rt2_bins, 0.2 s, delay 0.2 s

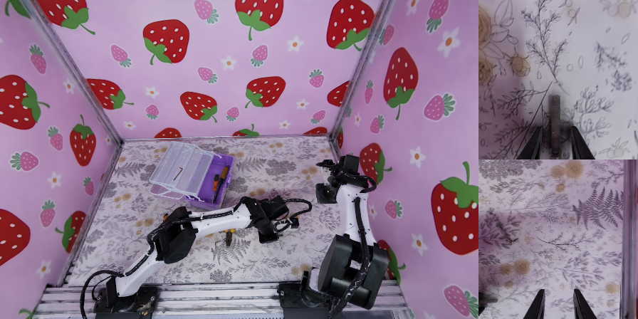R 298 -394 151, 42 0 -91, 0 -100 0, 29. L 206 -206 14, 1 -34 -94, -100 -4 0, 29. Camera -121 -100 900, 63 2 -78, -2 -100 -3

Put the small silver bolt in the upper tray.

0 128 128 128 128 128 128 174 128 128 128 128 128 128 255
